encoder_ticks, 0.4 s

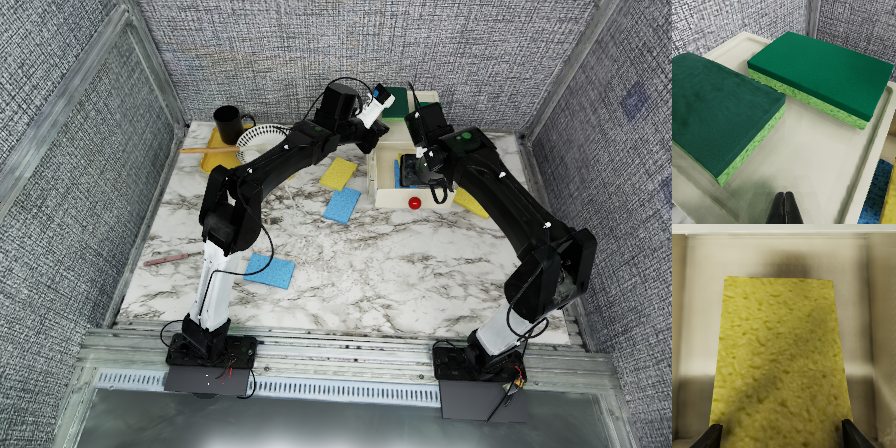R joints 27 93 92 -61 12 23, 364 -156 232, 50 2 -87, 2 -100 -1, 61. L joints -31 126 112 -12 21 11, 508 -78 238, 53 -74 -42, -82 -58 -2, 0. Camera -200 6 900, 54 3 -84, 5 -100 0
2355,3110,3094,1353,2181,2309,61,1691,3479,3321,1906,2286,2171,0

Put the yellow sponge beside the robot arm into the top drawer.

2353,3102,3060,1392,2196,2305,21,1690,3482,3312,1894,2281,2167,0
